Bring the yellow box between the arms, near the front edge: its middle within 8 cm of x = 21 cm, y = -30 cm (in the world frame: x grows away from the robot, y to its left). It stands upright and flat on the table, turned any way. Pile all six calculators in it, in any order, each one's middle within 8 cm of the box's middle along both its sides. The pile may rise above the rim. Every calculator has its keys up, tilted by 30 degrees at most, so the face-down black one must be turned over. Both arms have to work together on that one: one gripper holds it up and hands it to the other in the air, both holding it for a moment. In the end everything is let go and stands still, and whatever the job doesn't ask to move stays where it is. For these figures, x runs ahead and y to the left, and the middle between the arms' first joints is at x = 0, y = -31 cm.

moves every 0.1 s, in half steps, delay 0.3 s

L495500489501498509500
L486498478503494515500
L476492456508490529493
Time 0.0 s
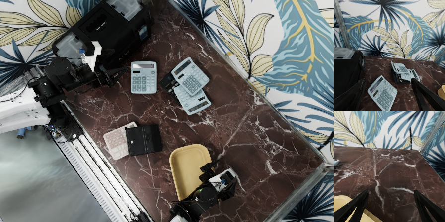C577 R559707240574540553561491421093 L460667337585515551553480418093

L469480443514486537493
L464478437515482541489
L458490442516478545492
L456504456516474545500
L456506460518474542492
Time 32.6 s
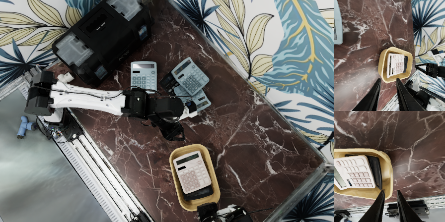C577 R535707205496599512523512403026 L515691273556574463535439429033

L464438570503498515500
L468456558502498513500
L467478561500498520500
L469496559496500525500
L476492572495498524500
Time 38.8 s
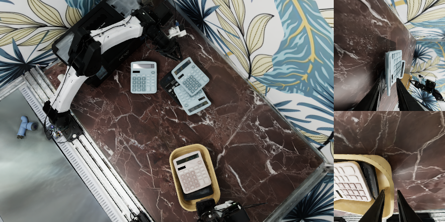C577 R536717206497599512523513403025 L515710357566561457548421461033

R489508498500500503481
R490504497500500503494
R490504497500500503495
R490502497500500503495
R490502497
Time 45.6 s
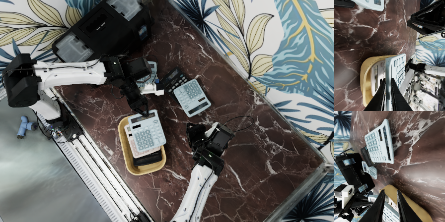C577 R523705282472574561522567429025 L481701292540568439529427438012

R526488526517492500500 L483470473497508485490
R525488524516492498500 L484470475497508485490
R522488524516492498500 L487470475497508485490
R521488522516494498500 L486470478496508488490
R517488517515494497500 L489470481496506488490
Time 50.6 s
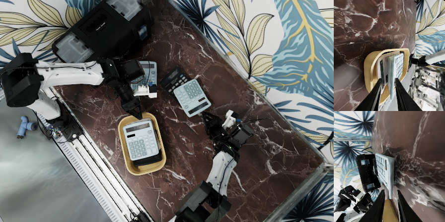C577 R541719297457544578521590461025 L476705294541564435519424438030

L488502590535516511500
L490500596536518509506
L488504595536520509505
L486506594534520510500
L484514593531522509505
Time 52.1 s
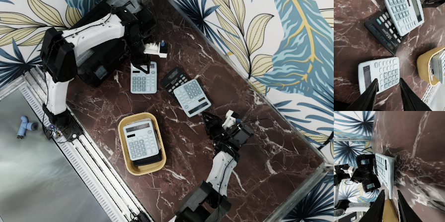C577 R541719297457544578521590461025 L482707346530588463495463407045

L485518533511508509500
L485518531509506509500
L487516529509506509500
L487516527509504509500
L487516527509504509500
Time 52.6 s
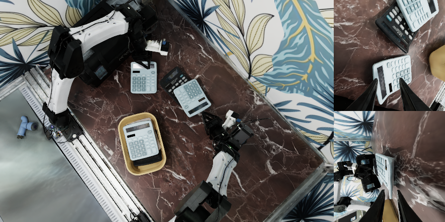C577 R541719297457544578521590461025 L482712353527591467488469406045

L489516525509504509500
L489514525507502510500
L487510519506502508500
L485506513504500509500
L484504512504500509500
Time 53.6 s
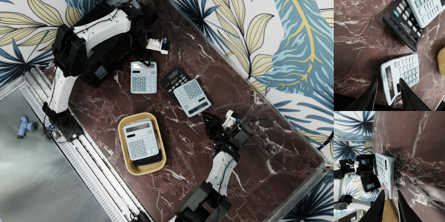C577 R541719297457544578521590461025 L482714357525592470485473405045

hold
hold
hold
hold
R494504512 L504512495502498499500
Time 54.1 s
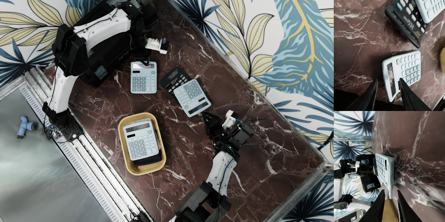C577 R541719297457544578521590461025 L481715358522593471486473405045

R486508522499500498500 L506524488503496500500
R485512531 L507534485
R484516536 L509532486
R482520540 L516526488505498496500
R484530539 L518524487
R489536530 L516520488
R492542523495502504500 L513514491
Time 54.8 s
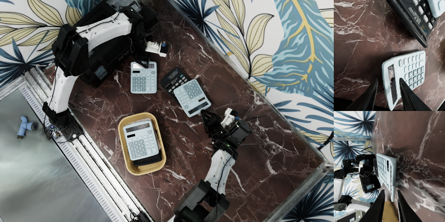C577 R539718300457545578523590462025 L480720357520593471488473404045

R490540517494502505500 L511508495
R489540515494502505500 L505508494
R489538513495500504500 L504506492
R489536513 L503506490
R490536510495500504474 L502506489500498500460
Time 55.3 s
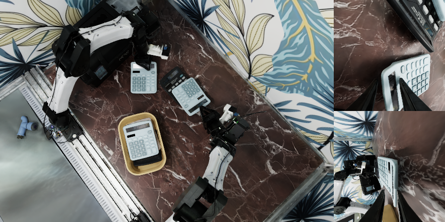C577 R538719304458544579523590462025 L482724356522594472487475404045

R490534510495500504474 L502504489498498501460
R490532507495500504491 L502506499504500502472
R492530506 L499516506508504504475
R495526504 L499508506510504503475
R498520504 L497502507510506503475
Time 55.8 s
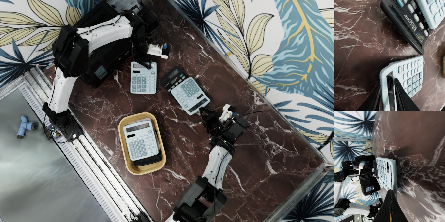C577 R538719304458545579523589462000 L482721354524592469490471405026

R498498504 L497478507510506503490
R498474504 L499456508512506503490
R485446489494506502500 L497432510512508503477
R470422472491510501500 L496414515514506502479
R450394452487516499500 L495398514516506501482
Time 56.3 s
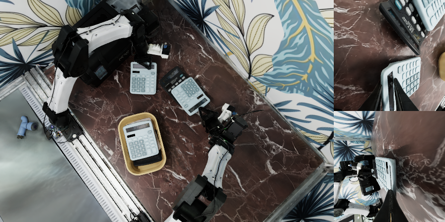C577 R537720305457545578523589461000 L482719353524591467491468406022

R439376440486522498500 L491394511517504500486
R439384436485526496500 L481398467514496502487
R440404435482528498500 L466400419506490505487
R459440446481524501500 L463402398504486505487
R473470456481520501500 L479400396503488498490
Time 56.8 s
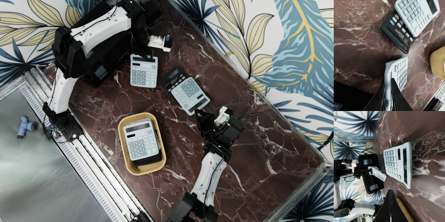C577 R530705298463550578521587455000 L484705355523594473489475404013

R482488461482518503500 L488412412502486496490
R485502469485514503500 L489444444500486497490
R489502478490508503500 L489452444496486498490
R494498485494506502500 L490448435493486497490
R496498488 L493436421491488494490
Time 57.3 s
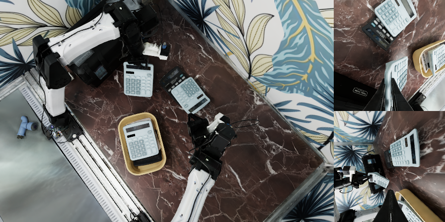C577 R523692291473556578517583447000 L481691338521595476493477403013

R495496489 L495440432493492493490
R495494489 L496442426487492492490
R494494492 L496446419483488493490
R496496495 L499446407477488492490
L497450424481490491490
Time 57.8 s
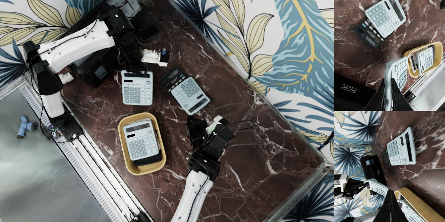C577 R522693290475558577515581444000 L480685328522594475497475403013

R499504498 L499454417477490489490
L501462413474486492490
L502466400470484489490
L509476393469482488490
L509484393466480487490
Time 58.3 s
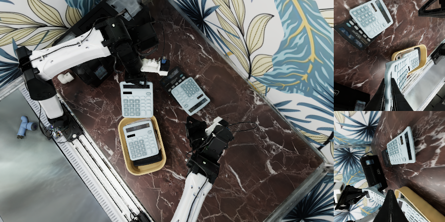C577 R521692289475558577515581443000 L480681315523592467502466406013

L512492400466476487490
L515500415468474486490
L517502428472476486490
L519498442475478483490
L522492455480482482490
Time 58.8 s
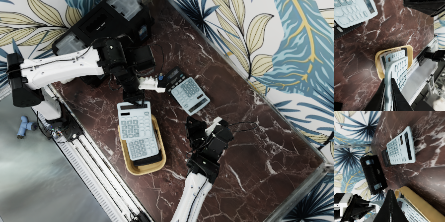C577 R521692289475558577515581443000 L478684297524586456513452413013

L520484463484486482490
L518480467485488483490
L515478469487492482490
L512478472488492484490
L510478473488494484490
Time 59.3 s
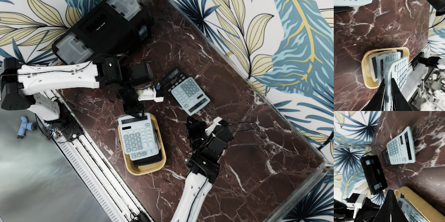C577 R521692289475558577515581443000 L478691288529582451523444420013

L511478475489494485490
L510478473489496485490
L510476476489498485490
L509472479491498484490
L508468484491500484490
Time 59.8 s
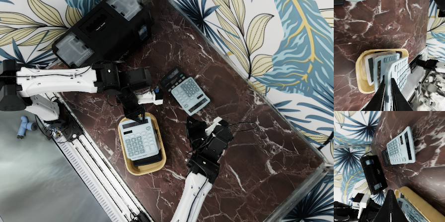C577 R521692289475558577515581443000 L478694286531581450527442423013

L508466484493500483490
L507466485494502485490
L507466485492502486490
L506470488493502487490
L504482492497502492490
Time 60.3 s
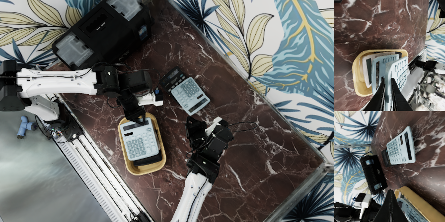C577 R521692289475558577515581443000 L479695284533580450528441425013

L504494495
hold
hold
hold
hold
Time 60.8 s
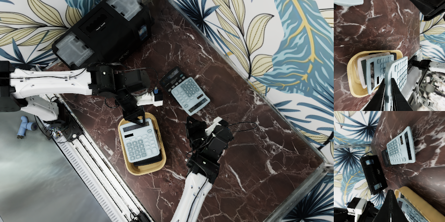C577 R521692289475558577515581443000 L480690283537576447524437426013

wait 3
R510514507503494500514 L498500501505500504490
R522528514506488501508 L498500501509500509490
R538550525510480503511 L498498501513502511490
R552566534512476503500 L501496504515502511490
R548552532513478501500 L500500507513500511490
R543544533517476500511 L497508510510498510490
R543538536522472499511 L497510510509498509490
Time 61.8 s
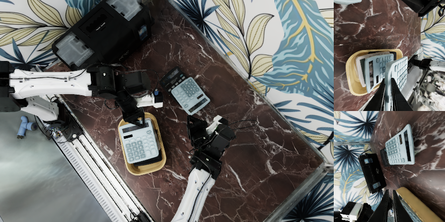C577 R523697290470557576516582445011 L479689281535578448524439424013

R545542534520472500506 L499508508506500505490
R539552526517472503505 L502506506505500504490
R531550515512476503505 L502504506
R524540512511478505500 L502500503
R517534510508482504500
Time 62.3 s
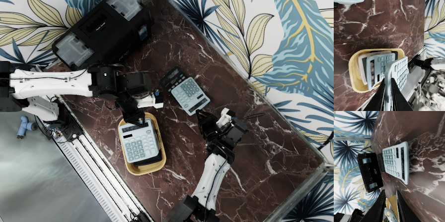C577 R533708297460551576523586454024 L479690282533581451526443422013

R512528506506486505500
R510528500503488508500
R509526499501490509500
R512526499500490507500
R510528497500492507500
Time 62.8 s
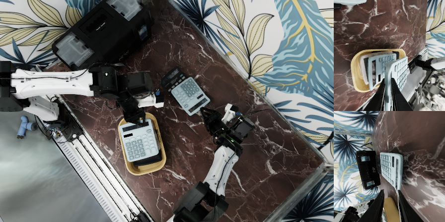C577 R538714301452546575528588462028 L479690283532582453526444421013

R509528499500492507500
R508530497500492507500
R506526495499494508500
R503522493499496508500
R501516492499498508500
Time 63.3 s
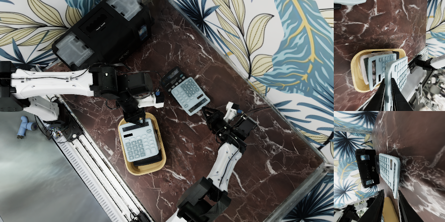C577 R540716302449545573529589465028 L479690283532582453526444421013

R501514492499498508500
R503516493499498508500
R503516493499498508500
R501514494497500507500
R499510496
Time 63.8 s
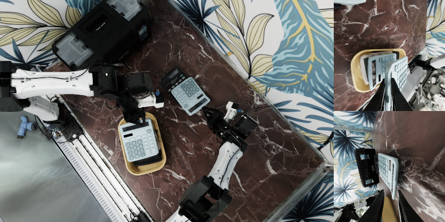C577 R541717302447544573529590466028 L479690283532582453526444421013

hold
hold
hold
hold
R493508510496500501500 L500518500
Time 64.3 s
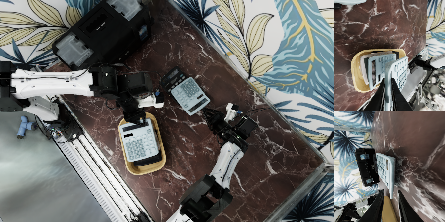C577 R541719301446543572527590466028 L479690283532582453526444421013

R487514519493502500500 L502536499502500499490
R486518525493502500500 L500550497
R484516526494502499500 L497556500503500500490
R487512527 L500548500
R493508527501504494500 L502536503
R497508527500504493500 L502528503
R498510524500504493500 L501526504
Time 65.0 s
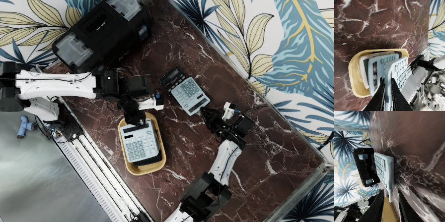C577 R539721303444544571524590463028 L479696282532582452525444421013

R497512520498504494500 L498524504
R498510518499504496500 L495526504
R498508518501504494500 L495530504
R500508517501504494500 L495526504
R499510516498502494500 L495524504
